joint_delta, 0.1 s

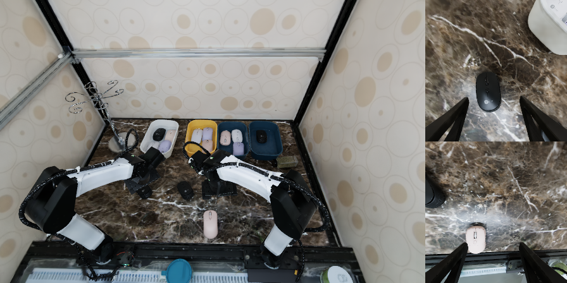R joints 49 92 69 -69 9 43, 201 -116 116, 11 -11 -99, 9 -99 12, 83. L joints -31 89 52 -45 -25 -68, 277 224 72, 32 30 -90, 64 -77 -2, 84. Camera -167 -97 858, 66 2 -75, 2 -100 0

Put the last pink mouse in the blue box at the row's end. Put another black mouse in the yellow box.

R636445389590466652501 L488477489473458418501
